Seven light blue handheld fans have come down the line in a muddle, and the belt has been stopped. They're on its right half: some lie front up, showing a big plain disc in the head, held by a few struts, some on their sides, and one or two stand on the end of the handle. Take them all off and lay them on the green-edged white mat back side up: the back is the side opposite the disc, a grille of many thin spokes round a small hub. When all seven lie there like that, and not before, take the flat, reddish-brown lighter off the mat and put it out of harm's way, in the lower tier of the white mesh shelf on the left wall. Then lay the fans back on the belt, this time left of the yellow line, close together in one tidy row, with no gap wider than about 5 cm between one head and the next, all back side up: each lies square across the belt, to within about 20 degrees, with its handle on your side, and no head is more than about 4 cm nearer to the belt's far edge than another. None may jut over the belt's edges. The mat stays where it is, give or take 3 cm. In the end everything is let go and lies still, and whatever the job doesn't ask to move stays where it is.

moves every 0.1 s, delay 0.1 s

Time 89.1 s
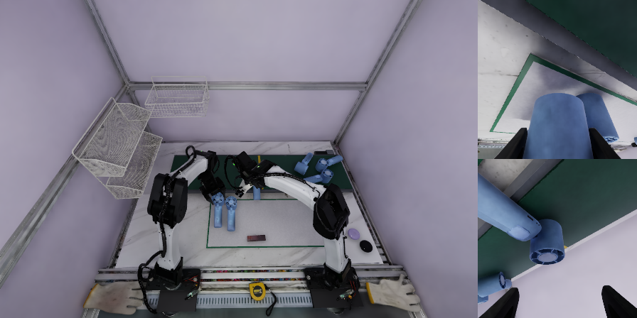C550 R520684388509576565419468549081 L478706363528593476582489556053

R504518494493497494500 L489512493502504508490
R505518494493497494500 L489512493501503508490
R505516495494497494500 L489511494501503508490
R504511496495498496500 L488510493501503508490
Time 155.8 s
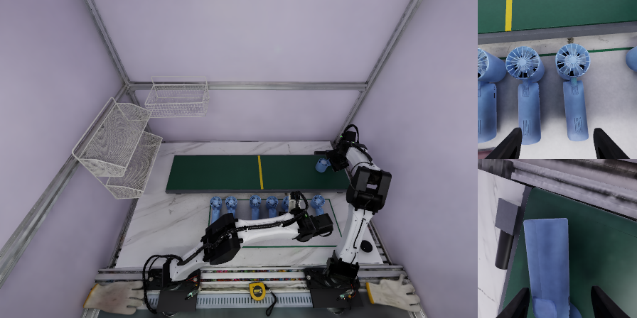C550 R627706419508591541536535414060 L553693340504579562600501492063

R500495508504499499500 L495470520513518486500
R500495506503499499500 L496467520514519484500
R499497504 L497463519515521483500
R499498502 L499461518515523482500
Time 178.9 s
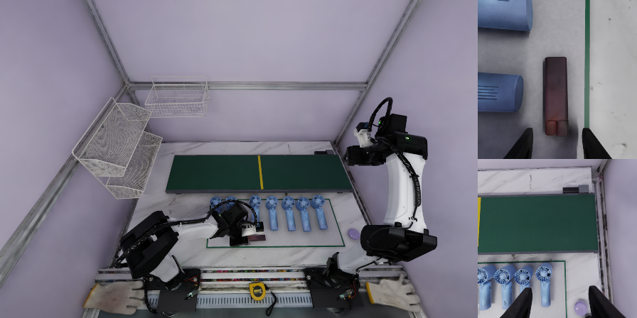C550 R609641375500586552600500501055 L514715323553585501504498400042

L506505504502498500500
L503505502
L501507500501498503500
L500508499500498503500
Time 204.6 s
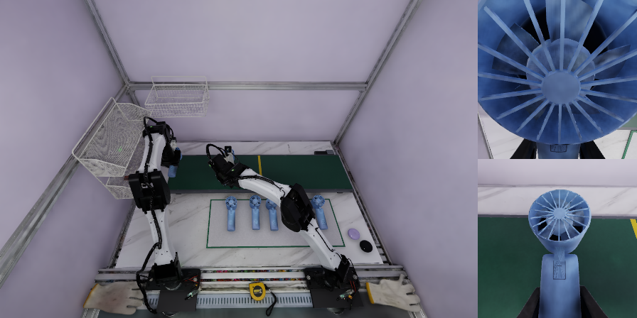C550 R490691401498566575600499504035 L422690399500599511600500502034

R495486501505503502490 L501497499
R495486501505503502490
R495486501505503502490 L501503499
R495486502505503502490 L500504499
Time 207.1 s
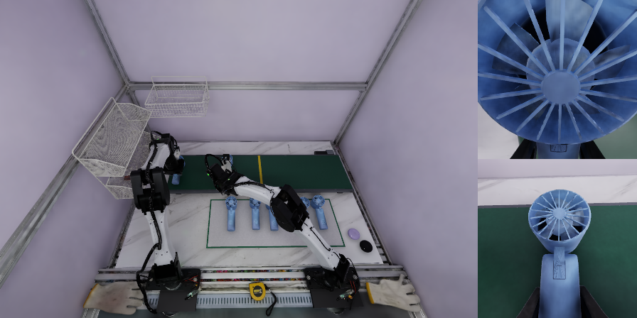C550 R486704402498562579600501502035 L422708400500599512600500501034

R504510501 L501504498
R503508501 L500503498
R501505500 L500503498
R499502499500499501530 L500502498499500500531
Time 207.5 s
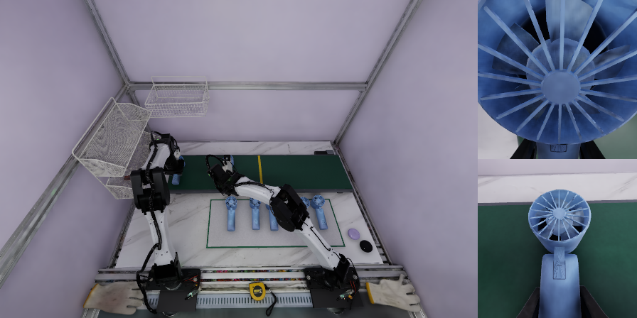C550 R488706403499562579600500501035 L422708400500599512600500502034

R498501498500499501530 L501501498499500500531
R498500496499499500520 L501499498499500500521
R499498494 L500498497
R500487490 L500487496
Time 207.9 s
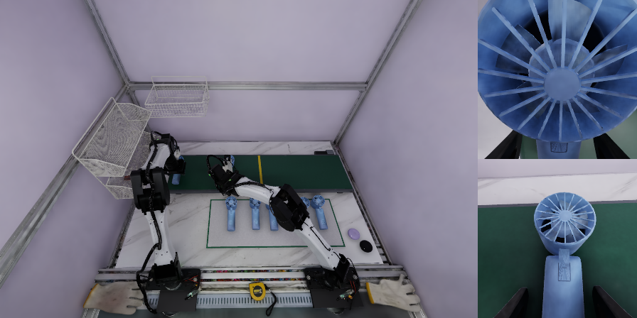C550 R487707403499561579600501501063 L422708401500599513600500502063

R500476486 L500476495
R504458478 L501456495
R507438471 L501438495
R516436465499499501500 L510440487
R525446462498500501500 L519450475
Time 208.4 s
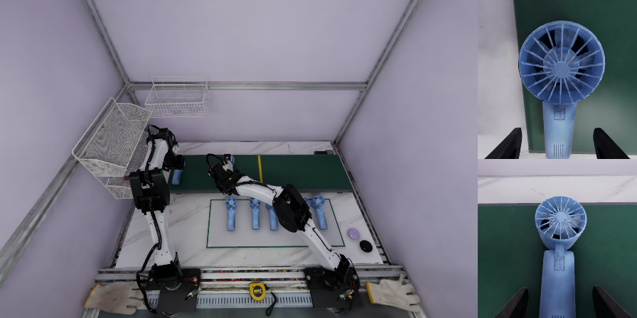C550 R489700399499562578600500502063 L422697402500599515600500502063

R534465463497501500500 L526465467496500500500
R537483467495502499500 L533481465495500500500
R539494467495502498500 L535495464495500499500
R539495468495501499500 L534502465495499500500
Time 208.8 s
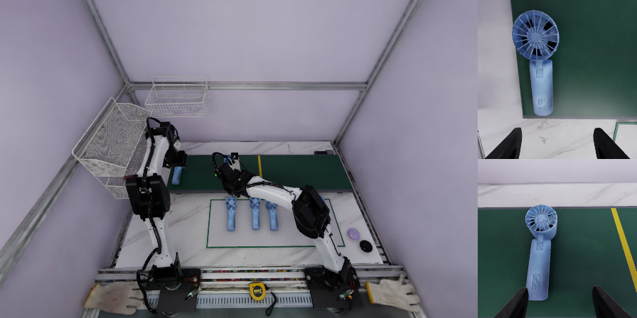C550 R498690390499564577600499502063 L431685393501599515600499501063

R538493469496501501500 L532504470
R535491472497501504500 L531503475
R534492473497501505500 L530504476
R524493482498501504500 L519503485
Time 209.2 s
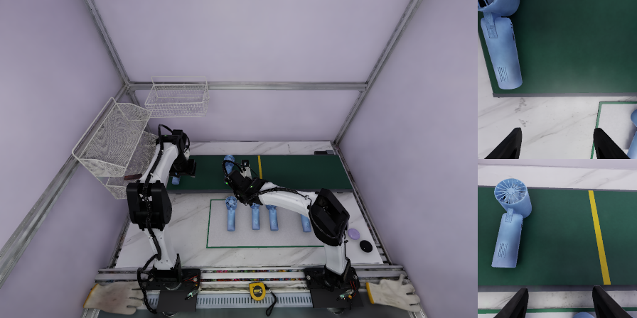C550 R511691380501568574600495502063 L443686382502599510600498500063

R526495482497501504500 L519503486501498502500
R528498480497501504500 L521505484501498502500
R537501474496501503500 L526508477
R526497481497501503500 L520504483
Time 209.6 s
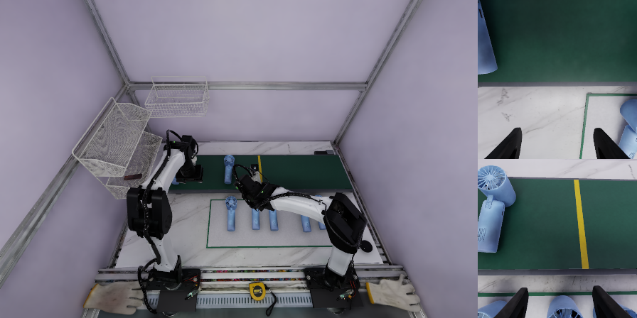C550 R521692374501569572600496502063 L451688376503599511600497501063

R525496481497501503500 L520503485501498502500
R527499479497501503500 L520505484501498503500
R537505473495501502500 L525508477500498503500
R528501480496501502500 L520505482500499503500
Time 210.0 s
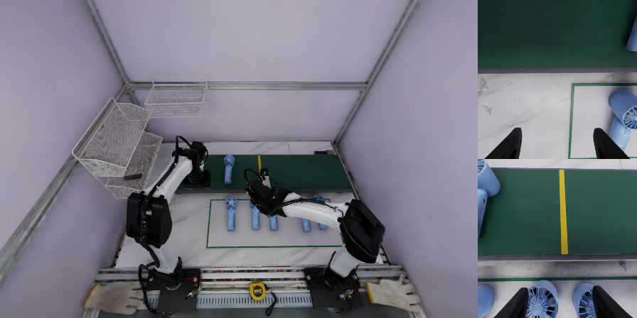C550 R530693368501571571600497502063 L460689369503599511600497500063

R526500481497500503500 L519505483501498503500
R528503478496500502500 L520506482501497503500
R537507472494500500500 L524508477500497503500
R528503479495500500500 L519505483500498503500
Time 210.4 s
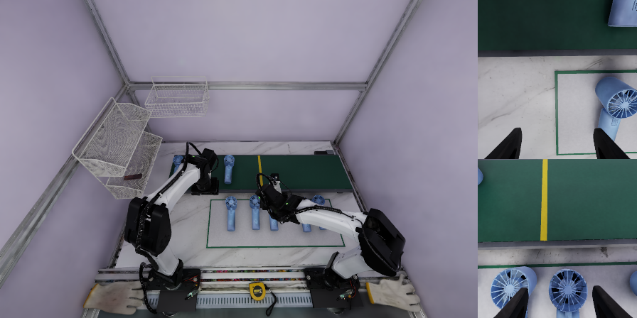C550 R540694362501572569600499500063 L469691362503599511600497500063

R528504478495499500500 L518505484500497503500
R532509474494498499500 L519507482500497503500
R540512469493498498500 L523509477500497504500
R529508476494498498500 L519506482500498503500
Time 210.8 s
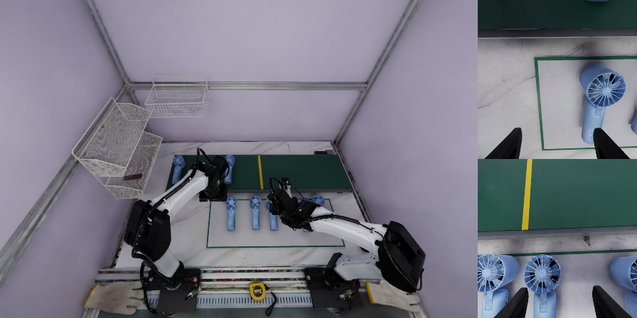C550 R549694357500573568600501499063 L478693355504599511600496499063

R528508476493498498500 L518506484501497503500
R531512473492498498500 L519508483501496503500
R540515467491498497500 L523510478501496504500
R530512473493498498500 L518508483500498504500
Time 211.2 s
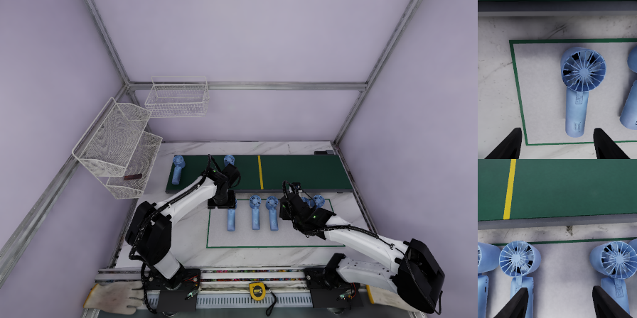C550 R559695351499574567600502499063 L487694348504599511600496499063

R527512474492497497500 L509509490501497504500
R526515475492497497500 L502512496501496504500
R529516474491498497500 L501514496500497504500
R525514475492497497500 L502513496500498504500
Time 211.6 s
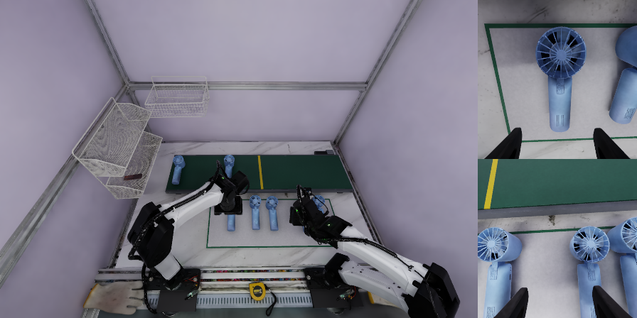C550 R568696346499575566600503498063 L493696344505599512600495501063

R519513478492497497500 L502512498500499504500
R514514480492496497500 L500512499500499505500
R511515484492497497500 L497511499500500506500
R510516486492497498500 L495510500499500506500
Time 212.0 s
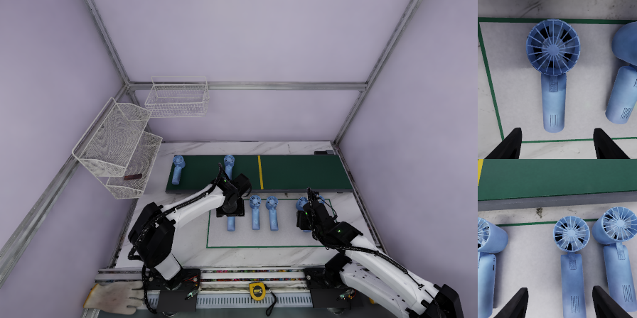C550 R574697343500576565600502498063 L495697343506599513600494502063

R509515488493497498500 L494510500499500506500
R508515489494497499500 L493510500499500506500
R507514489494497499500 L493510500499500506500
R506513490495497500500 L494509500499500506500
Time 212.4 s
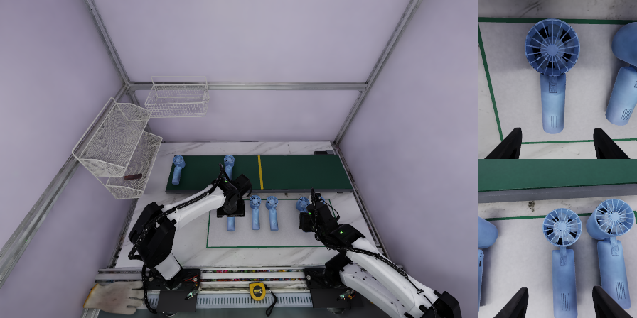C550 R577700341501577563600501498063 L495698343505599513600495502063

R504510492495497500500 L496505500499500504500
R501508492496497500500 L498502500
R498506493496497500500
R498506493496498500500
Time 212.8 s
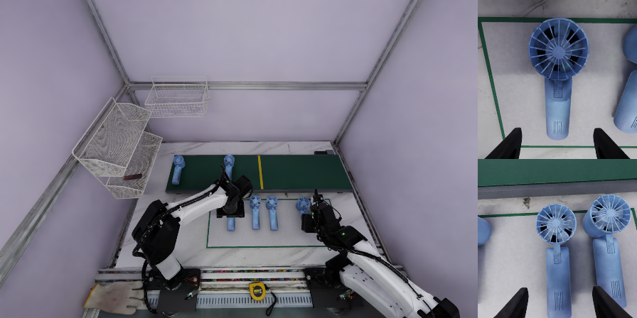C550 R579701341500578563600501499063 L494700344501599512600499502063

R498506493496498500500
R498506493496498500500
R499506494496499500500
R500505494497499500500
R501504495
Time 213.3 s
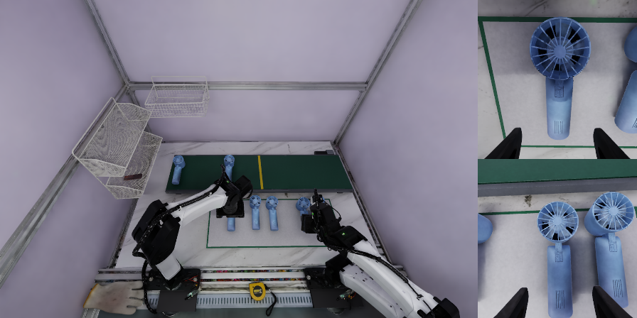C550 R578701340499579562600501500063 L493700343501599512600499502063

R501503497
hold
L501498500
L501498500
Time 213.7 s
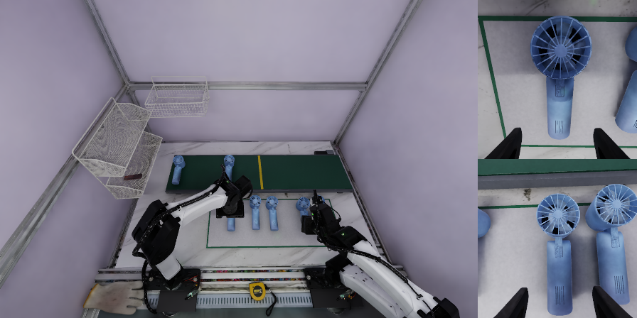C550 R578702339499580560600501501063 L493700343501599512600499502063

L501499501
L501499501
L501498501
L501499501
L501499501
L501499501
L501498501
L501499501
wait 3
R500507506 L501509501
R500515512 L501519501
R500525520 L501532502
R499528528 L498545500
R496522530504499501500 L498545500
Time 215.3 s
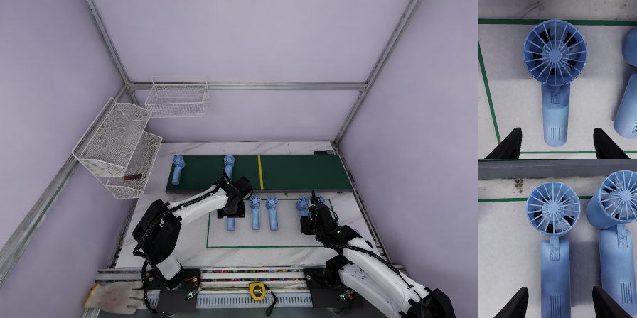C550 R580709341501582557600499500063 L494704344502599513600498502063

R494513531507499503500 L500538502
R492501526509498503500 L501525504
R494494521509499504500 L500517502
R495493515507499503500 L498512500
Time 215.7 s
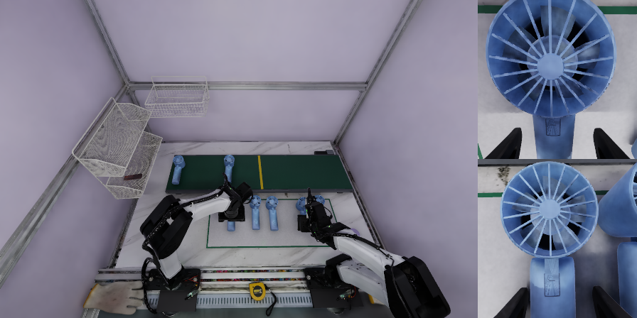C550 R579717346501583556600498500063 L495713345502599513600498502063

R497496509504500502500 L495511498
R499498505 L494511497
R499499504 L493511496498500503500
R500499503 L493511495497500503500
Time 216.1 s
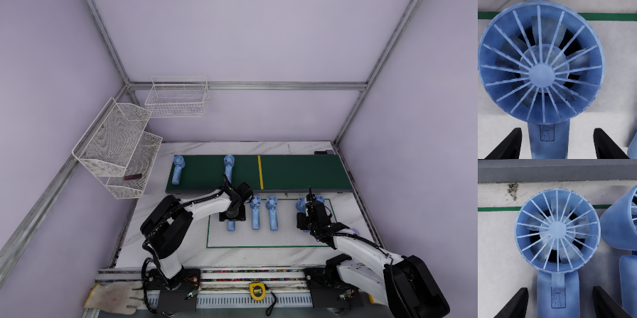C550 R578716348500581559600500501063 L496713345503599514600497502063

R500499503 L494509496498500502500
R500499502501500500460 L495506498499500501460
R500499501500500500460 L497502500500500501460
R500500500500500500477 L500500501500500500476
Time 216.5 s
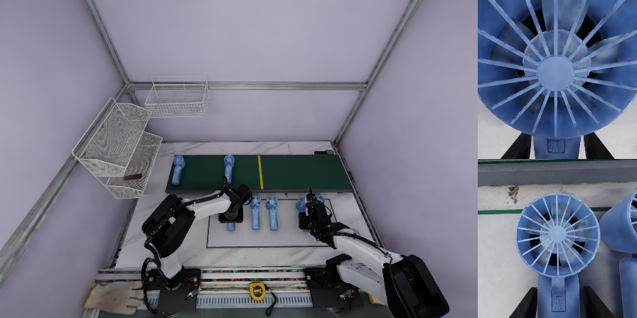C550 R578715349499580560600500501039 L494716344501599512600499502040

R500500500500500500487 L501499501500500500488
R500500500500500500487 L501499501500500500488
R500500500500500500487 L501499501500500500488
R500489499 L500489501
R500477498 L500478500
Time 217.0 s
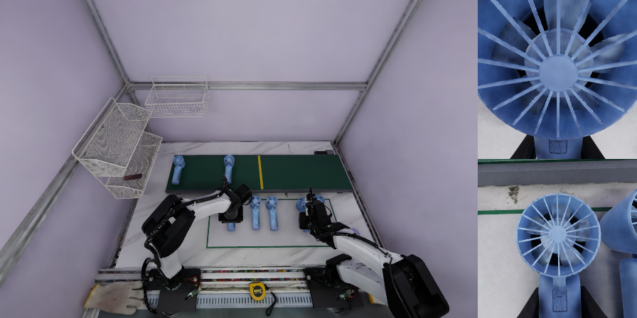C550 R578715349499580560600500501034 L494716344501599512600499502034

R495459500 L498459502
R489442505501501500490 L498442506
R480447514501503499490 L490441515503500498490
R474462516499505498490 L481448519502500498490
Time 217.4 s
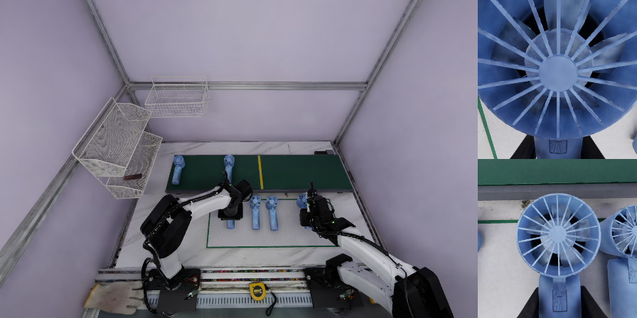C550 R576704350498580560600501502034 L493708345499599511600501502034

R473478517497507496490 L473460519
R486487512498508497490 L480474511
R485485516501509498490 L482478513500503499490
R480480522503509498490 L482480518501504498490
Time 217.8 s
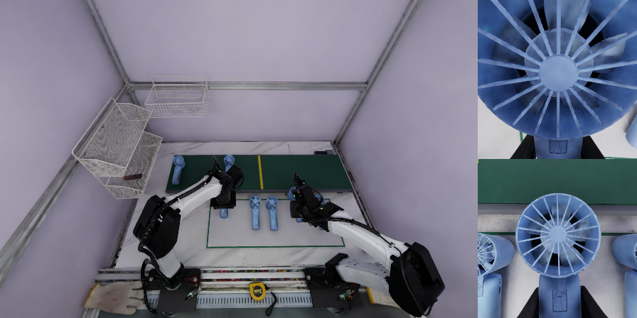C550 R567699354501583555600498502034 L485699352498599510600502504034

R470479530503508497490 L477478527502503497490
R478482523504507499490 L484481522503502497490
R480483522504508499490 L485485522502503498490
R479484522503508498490 L484488523501504498490
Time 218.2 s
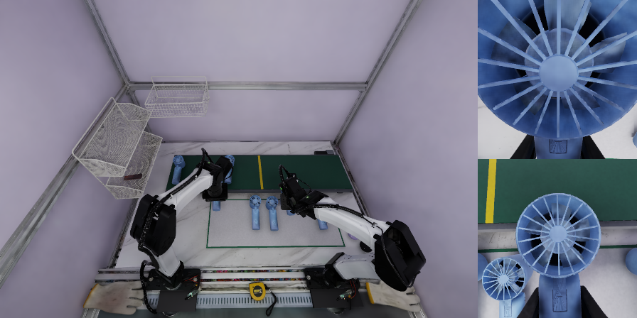C550 R558697361504584554600496499034 L477695359499599511600501505034

R470483528503508497490 L480487529501504498490
R478485521504506498490 L484487524502502498490
R481485519503506498490 L485486523502503498490
R480485520503507497490 L485486524502504498490
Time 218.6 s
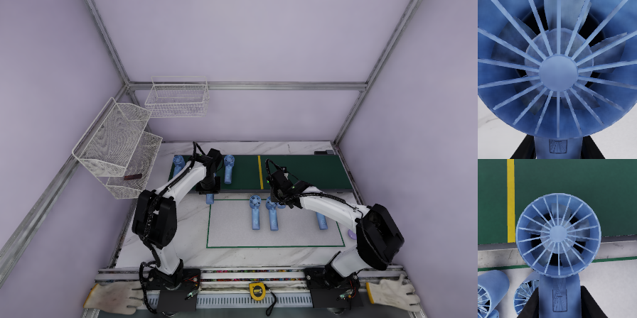C550 R549695368507584554600494496034 L469694366498600510600501505034

R471484527503506497490 L480485530502504498490
R479487519503505497490 L484487523502502498490
R481487518503505497490 L484487523502503498490
R481486519503505497490 L483486523502503498490
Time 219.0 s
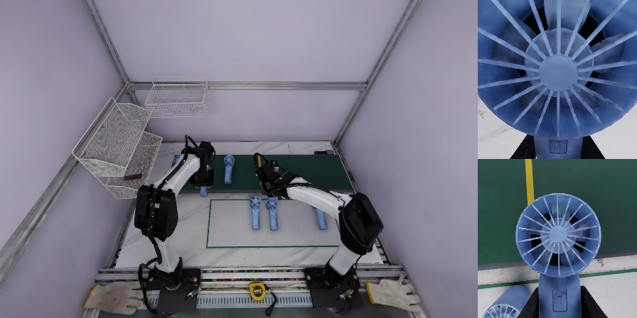C550 R540694375509584553600494494034 L462693374499600510600501504034

R472484526503504497490 L480485530502503498490
R469484527503503498490 L473484534503502498490
R470485525503502498490 L473484534503502499490
R473485523503502498490 L475485531502503499490
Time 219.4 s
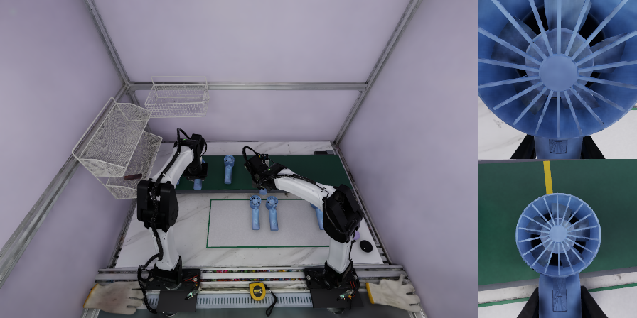C550 R529692384509584554600494493034 L453691383499600510600501504034

R473485523504500499490 L477485529502503499490
R472484524504499500490 L477486528502503498490
R472484524504498500490 L477486527502503498490
R481486515503498500490 L486488518502503498490
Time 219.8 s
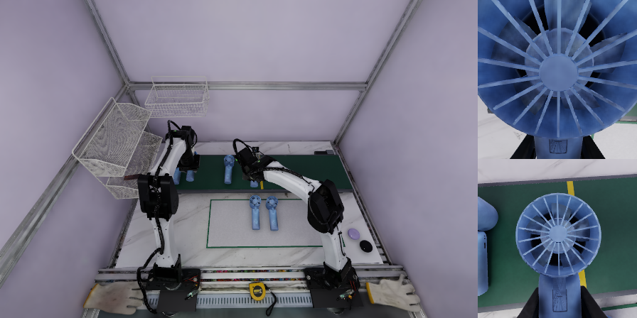C550 R519690393506583556600497494034 L444689393498599510600501504034

R482488512502497500490 L493491512502503498490
R483490509502496500490 L499493508502503498490
R479488513503496501490 L500494510502502498490
R481490511502496501490 L498494511503501498490
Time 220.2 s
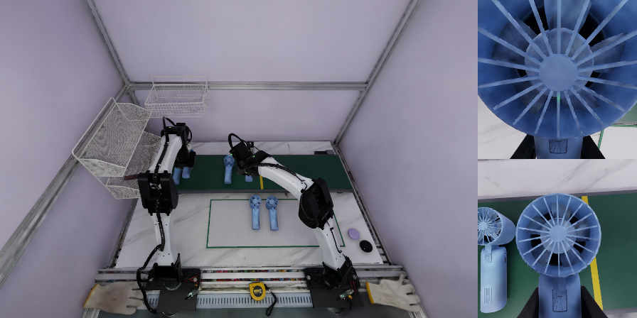C550 R513689398504582558600498496034 L439690397499600509600501502034

R483490508502497500490 L497494510503500498490
R488490504 L499492508504500498490
R491493502501498500490 L502490507504501498490
R491494501 L504489506504501498490
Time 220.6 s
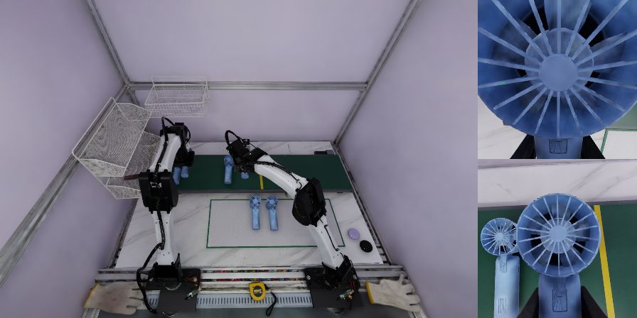C550 R509688402501581558600500498034 L438691398499600508600501502034

R491495502502498500490 L504489506504501498490
R490495504502498500490 L504489506504500498490
R490495504503498501490 L504490506504500498490
R489493505503498501490 L503491505504500499490
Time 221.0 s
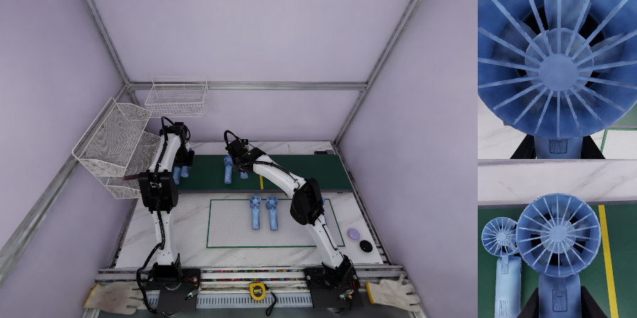C550 R508690403500582558600499500034 L438690399500600509600500502034

R491491503503499501490 L502494503
R492489503503499501490 L502495502
R494489501503499501490 L501495502
R495489500 L501496502
